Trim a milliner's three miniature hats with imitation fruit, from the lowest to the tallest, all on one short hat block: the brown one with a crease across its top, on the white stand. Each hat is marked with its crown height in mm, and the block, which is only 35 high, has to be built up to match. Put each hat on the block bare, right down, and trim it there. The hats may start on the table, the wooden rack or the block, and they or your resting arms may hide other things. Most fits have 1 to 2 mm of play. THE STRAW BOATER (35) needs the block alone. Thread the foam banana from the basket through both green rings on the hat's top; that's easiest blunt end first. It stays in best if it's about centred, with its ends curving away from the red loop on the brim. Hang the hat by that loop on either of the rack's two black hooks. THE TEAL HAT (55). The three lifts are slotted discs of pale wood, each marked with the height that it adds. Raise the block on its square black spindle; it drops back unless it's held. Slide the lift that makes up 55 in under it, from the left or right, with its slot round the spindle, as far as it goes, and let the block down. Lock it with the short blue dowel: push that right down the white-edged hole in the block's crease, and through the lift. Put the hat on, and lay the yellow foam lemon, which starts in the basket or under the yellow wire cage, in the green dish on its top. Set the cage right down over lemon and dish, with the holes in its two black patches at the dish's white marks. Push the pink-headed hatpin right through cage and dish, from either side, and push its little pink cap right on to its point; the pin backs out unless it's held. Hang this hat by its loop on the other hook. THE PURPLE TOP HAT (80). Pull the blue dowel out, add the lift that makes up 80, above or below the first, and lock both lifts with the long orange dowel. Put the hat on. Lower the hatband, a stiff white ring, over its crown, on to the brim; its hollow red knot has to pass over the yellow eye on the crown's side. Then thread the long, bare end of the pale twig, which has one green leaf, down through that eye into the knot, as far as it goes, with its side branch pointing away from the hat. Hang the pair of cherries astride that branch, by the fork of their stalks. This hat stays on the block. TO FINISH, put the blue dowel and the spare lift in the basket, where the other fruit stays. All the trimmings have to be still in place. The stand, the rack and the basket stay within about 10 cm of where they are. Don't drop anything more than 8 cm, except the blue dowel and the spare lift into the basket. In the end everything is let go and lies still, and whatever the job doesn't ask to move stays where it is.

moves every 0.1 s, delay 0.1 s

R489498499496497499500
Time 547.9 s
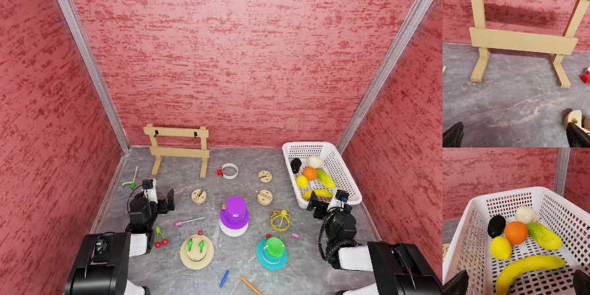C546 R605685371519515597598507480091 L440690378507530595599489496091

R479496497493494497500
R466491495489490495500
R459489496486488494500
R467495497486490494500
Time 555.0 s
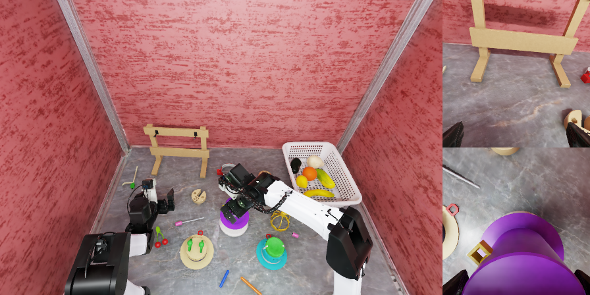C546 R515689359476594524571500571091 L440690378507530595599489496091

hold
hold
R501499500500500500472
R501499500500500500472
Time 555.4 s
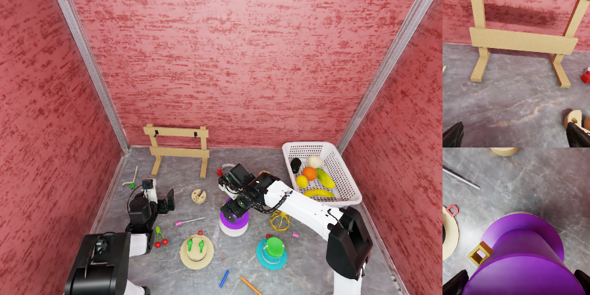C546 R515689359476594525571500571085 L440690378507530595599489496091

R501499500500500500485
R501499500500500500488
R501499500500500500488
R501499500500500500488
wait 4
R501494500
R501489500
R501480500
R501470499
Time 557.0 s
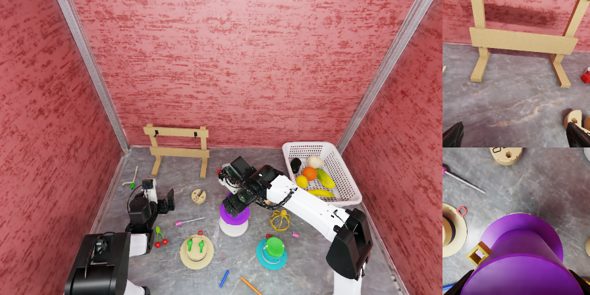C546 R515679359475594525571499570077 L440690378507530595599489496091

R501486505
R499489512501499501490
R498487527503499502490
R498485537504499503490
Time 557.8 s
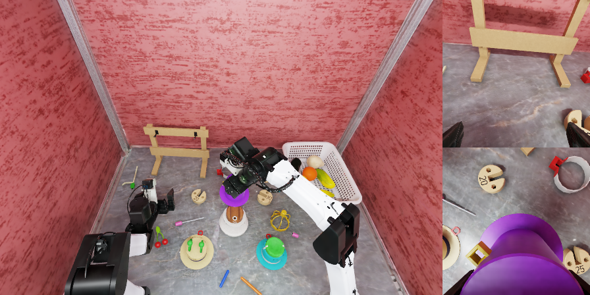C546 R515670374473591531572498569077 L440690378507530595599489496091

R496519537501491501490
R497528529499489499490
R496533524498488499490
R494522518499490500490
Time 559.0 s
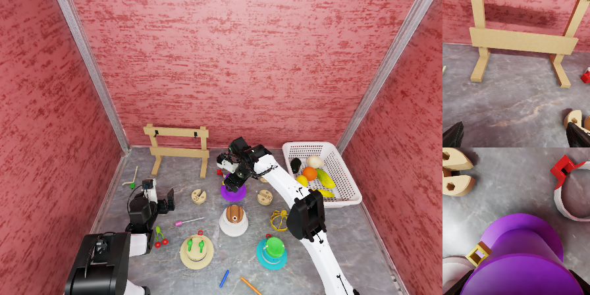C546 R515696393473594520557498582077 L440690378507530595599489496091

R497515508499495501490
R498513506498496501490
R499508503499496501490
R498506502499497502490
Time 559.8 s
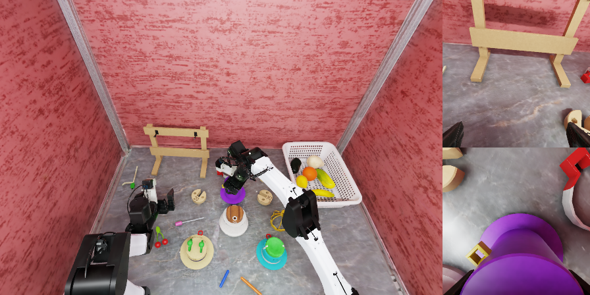C546 R515704394474595516553500585077 L440690378507530595599489496091

R497500504502498503490
R498499503
R498499502
R498499502
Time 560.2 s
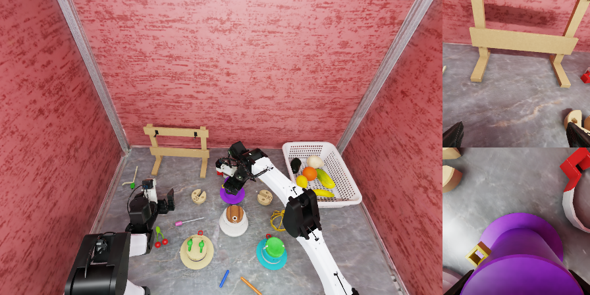C546 R515705395473595517553500585077 L440690378507530595599489496091

R499499502
R499499501
hold
hold
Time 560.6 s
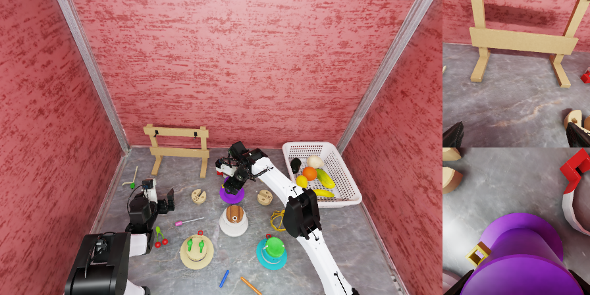C546 R514705395472594517552500586077 L440690378507530595599489496091

hold
hold
hold
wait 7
R499499500500500500515
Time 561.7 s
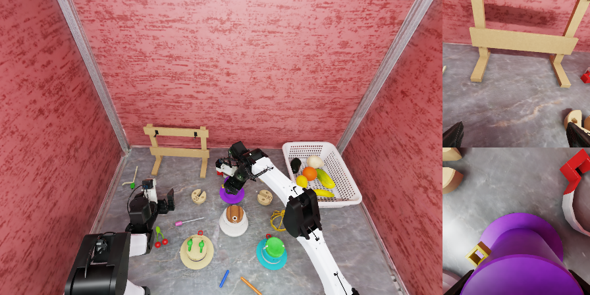C546 R514705395472594517551500586077 L440690378507530595599489496091

R499499500500500500515
R499498500500500500512
hold
hold
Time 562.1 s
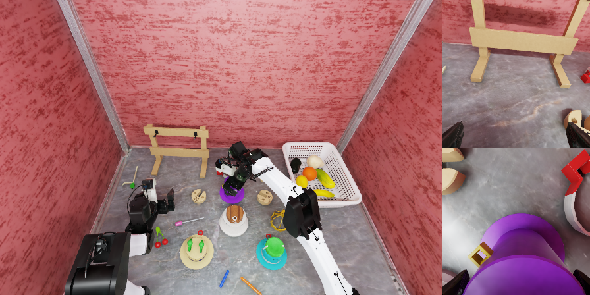C546 R514705395471594517551500586089 L440690378507530595599489496091

hold
hold
R501502500
R501504500
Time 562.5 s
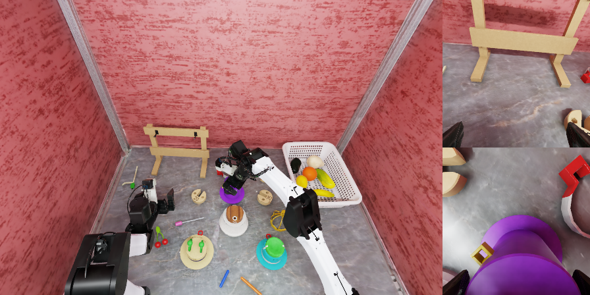C546 R514703396470594518551500586089 L440690378507530595599489496091

R502504500
R501504500
R501505500
R501505500
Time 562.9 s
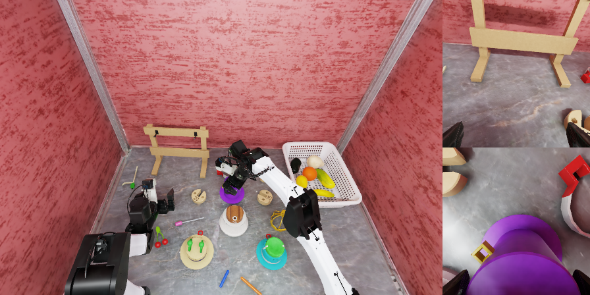C546 R514703395471594518551500586089 L440690378507530595599489496091

R501505500
R501504500
R500504500
R500504499
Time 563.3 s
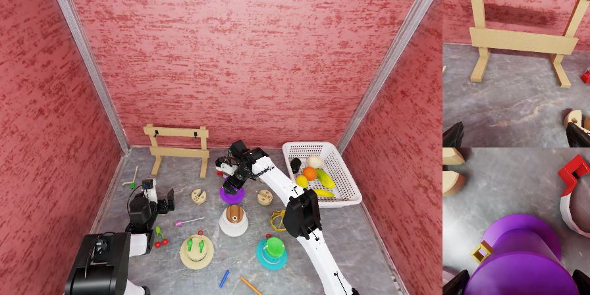C546 R514703396471594518551500586089 L440690378507530595599489496091

R500503499
hold
hold
R503488499501500501500 L508498490496502501500
R505475498503500502500 L517496480491503503500
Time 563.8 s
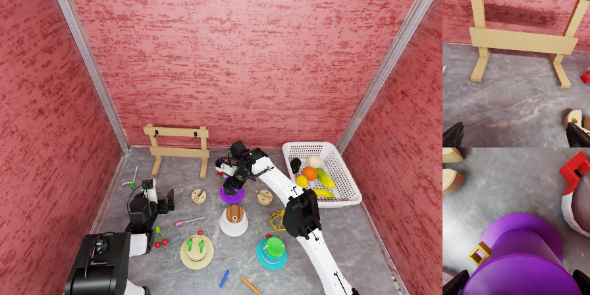C546 R514704395472594517551500586089 L440690378507530595599489496091

R507465497504500503500 L526494470487505504500
R508453498506500505500 L530498465484506505500
R507444501509500506500 L526509463479505506500
R509448499509499508500 L524515461476504508500
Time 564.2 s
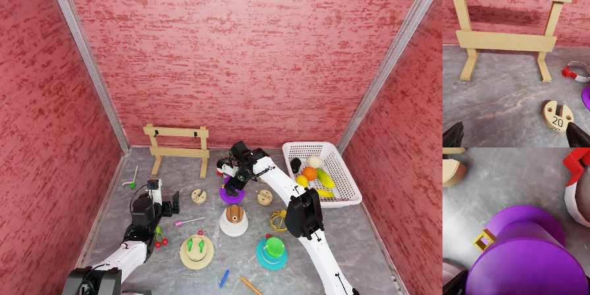C546 R516702394472595516552500586089 L449683370513535593599491490091

R510458496508498508500 L523511461477504508500
R511467493506496509500 L522506462479504508500
R514469492507494512500 L520506461479503508500
R517469488508493515500 L520506459478503508500
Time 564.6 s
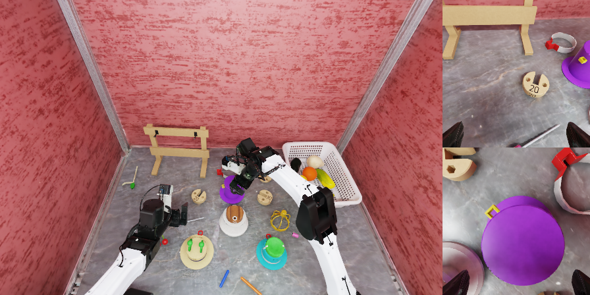C546 R521695391469593519551500586089 L459684359517552584598495483091

R519467486509492516500 L519505458479503508500
R519462487511490519500 L516503457479502508500
R518462486512488520500 L515503456480501508500
R519465483511488520500 L513502457481501508500
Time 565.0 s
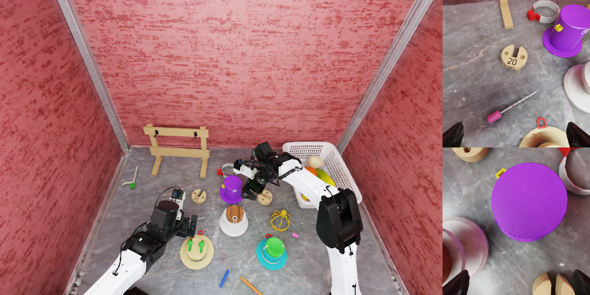C546 R531693384458589518547504588089 L468684348520567571597498476091

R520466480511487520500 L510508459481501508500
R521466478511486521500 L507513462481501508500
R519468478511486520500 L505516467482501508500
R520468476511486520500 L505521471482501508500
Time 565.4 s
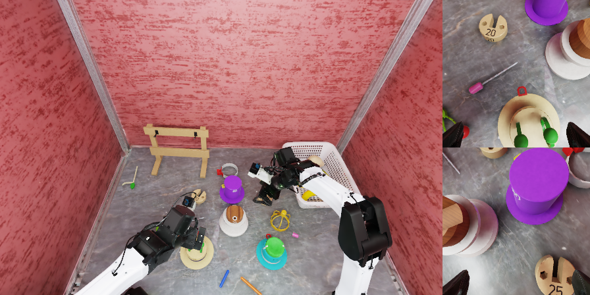C546 R541689377444581518539507592089 L475686336519580557595499470091

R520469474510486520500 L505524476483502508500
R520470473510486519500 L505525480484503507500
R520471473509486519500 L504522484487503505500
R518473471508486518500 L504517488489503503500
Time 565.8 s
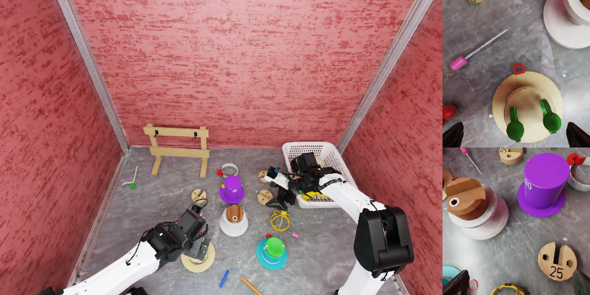C546 R551685371431570517530506595089 L477694330513590542594502467091

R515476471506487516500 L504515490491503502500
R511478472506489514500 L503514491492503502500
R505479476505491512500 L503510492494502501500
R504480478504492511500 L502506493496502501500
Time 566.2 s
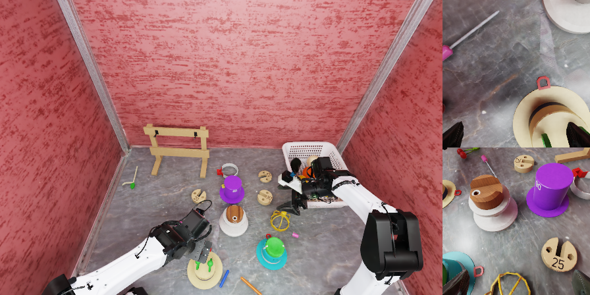C546 R557682366422561514521504598089 L477699328512593534594501465091

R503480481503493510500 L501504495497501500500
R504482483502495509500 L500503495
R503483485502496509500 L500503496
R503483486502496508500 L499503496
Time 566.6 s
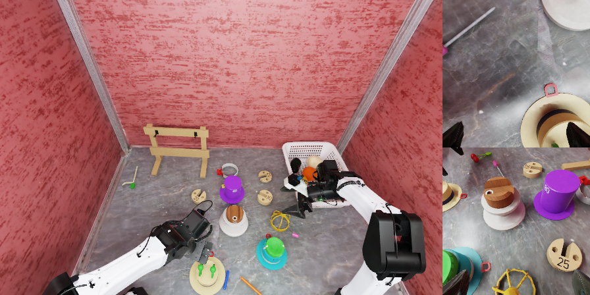C546 R560681363418556512516503599089 L478699327512594533593500464091

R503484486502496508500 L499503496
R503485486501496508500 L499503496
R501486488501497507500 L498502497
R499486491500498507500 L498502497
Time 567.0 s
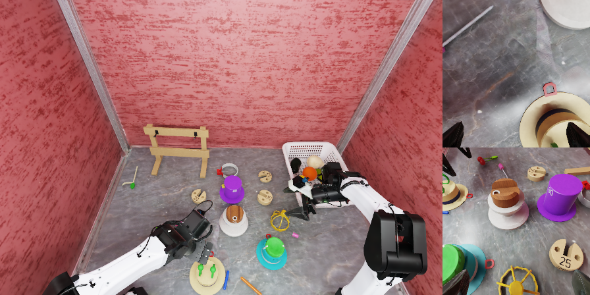C546 R562680360416554510513502599089 L478700327513594532593500464091

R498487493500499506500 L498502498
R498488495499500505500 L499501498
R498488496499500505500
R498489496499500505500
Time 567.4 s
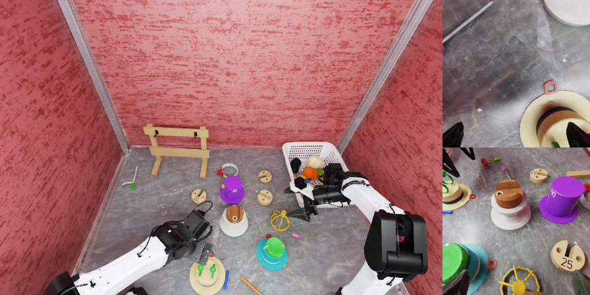C546 R562679359415552509512501599089 L478700326512594531593500464091

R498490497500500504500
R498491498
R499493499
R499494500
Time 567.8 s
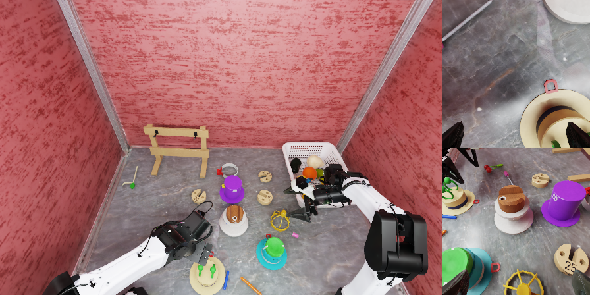C546 R562678358413549508512504599089 L478700326512594531593500464091

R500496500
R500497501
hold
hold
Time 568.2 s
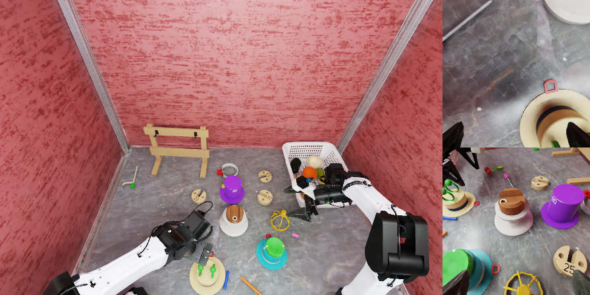C546 R561676359413549509512502599089 L478700326512594531593500464091

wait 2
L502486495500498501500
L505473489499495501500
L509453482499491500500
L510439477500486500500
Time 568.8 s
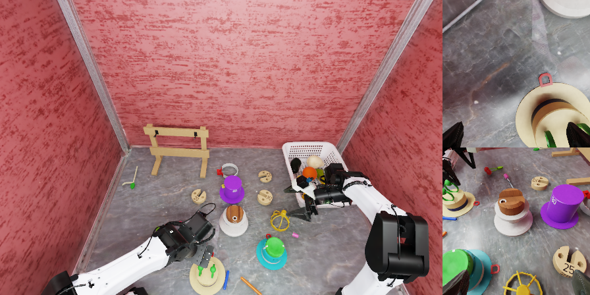C546 R561676359413549509512502599089 L480697323511595529593500464091

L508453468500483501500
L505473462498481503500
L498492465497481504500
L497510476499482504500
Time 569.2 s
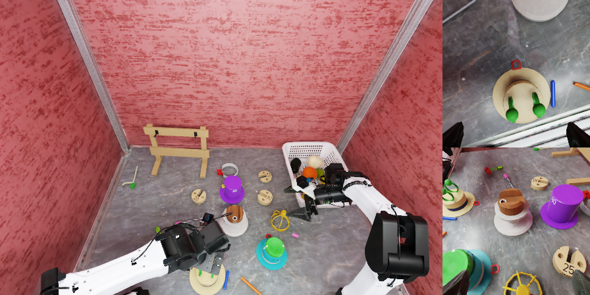C546 R561676359413549509512502599089 L487683312511595529596498471091

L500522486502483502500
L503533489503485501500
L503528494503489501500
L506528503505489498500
